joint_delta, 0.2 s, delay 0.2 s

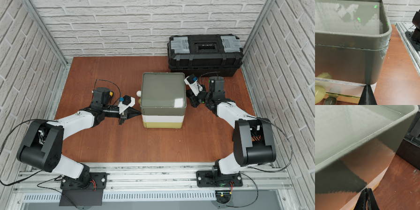R joints 5 87 46 2 -37 -26, 384 -177 135, 58 64 -50, 74 -67 -1, 0. L joints -19 88 40 6 60 35, 271 57 141, 7 -94 -33, -100 -9 3, 0. Camera -141 -39 908, 51 1 -86, -1 -100 -2

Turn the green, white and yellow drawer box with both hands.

R515506506512494511500 L486477486517490488500
